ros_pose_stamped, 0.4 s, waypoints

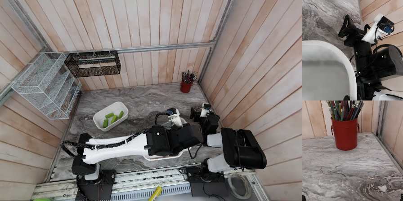R 371 -338 127, 98 -5 -18, -6 -100 -5, 95. L 159 -174 289, 64 -51 -58, -6 -79 62, 6. Camera -88 -21 805, 63 1 -78, -1 -100 -3
right_pose: {position: {x: 0.3708, y: -0.3383, z: 0.1270}, orientation: {x: 0.767, y: -0.038, z: 0.641, w: 0.002}}
right_gripper: {position: 0.0946}
left_pose: {position: {x: 0.1587, y: -0.1738, z: 0.2888}, orientation: {x: 0.886, y: 0.083, z: 0.330, w: 0.316}}
left_gripper: {position: 0.0056}

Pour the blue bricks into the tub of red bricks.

right_pose: {position: {x: 0.3708, y: -0.3383, z: 0.1270}, orientation: {x: 0.767, y: -0.039, z: 0.641, w: 0.002}}
left_pose: {position: {x: 0.1580, y: -0.1406, z: 0.3423}, orientation: {x: 0.788, y: 0.160, z: 0.284, w: 0.523}}
left_gripper: {position: 0.0000}
